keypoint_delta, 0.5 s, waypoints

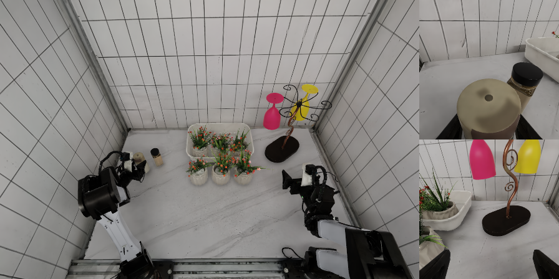R 351 754 469, -13 15 98, 99 5 12, 93. L -359 822 579, 30 19 94, 96 -5 -29, 52. Camera 905, -1 75 66, 100 2 0

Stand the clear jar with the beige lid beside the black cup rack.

R480461463401524375345523498 L578401406561494425658487431
